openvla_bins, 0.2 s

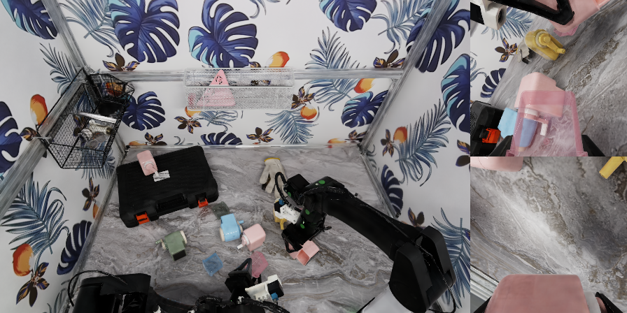R 195 269 779, -12 77 63, 78 -33 54, 77. L 52 335 741, 37 -42 83, 48 85 21, 54. Camera 872, 0 -67 -74

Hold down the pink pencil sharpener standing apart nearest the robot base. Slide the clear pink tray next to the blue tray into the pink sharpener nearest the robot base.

129 127 128 127 130 131 97 135 126 123 143 119 151 35
